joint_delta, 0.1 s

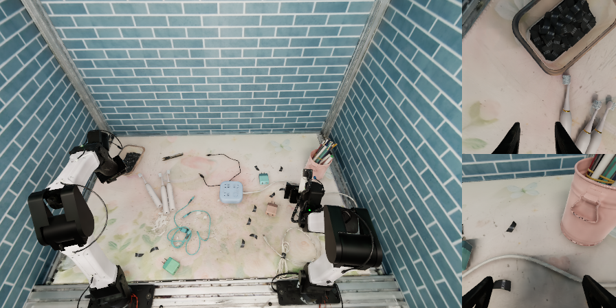R joints -7 90 21 41 -1 1, 377 -348 62, 88 -10 -47, -12 -99 -1, 92. L joints 12 106 86 -51 0 -26, 413 391 117, 33 7 -94, 59 -79 15, 36. Camera -133 -47 881, 65 -2 -76, -3 -100 0

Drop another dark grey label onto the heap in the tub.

L473383358414498237499
